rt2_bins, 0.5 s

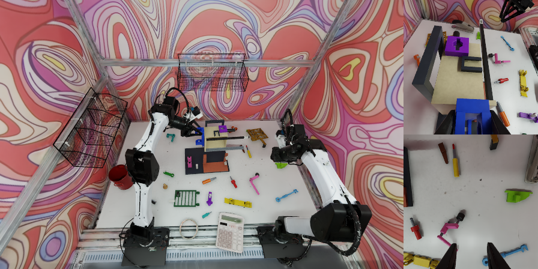R 302 -313 197, 39 5 -92, -1 -100 -6, 32. L 418 60 266, -2 -87 -50, -99 -5 13, 34. Camera -123 65 890, 64 -2 -77, -2 -100 1

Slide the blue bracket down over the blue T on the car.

0 128 128 128 128 128 128 167 128 128 126 128 128 128 255
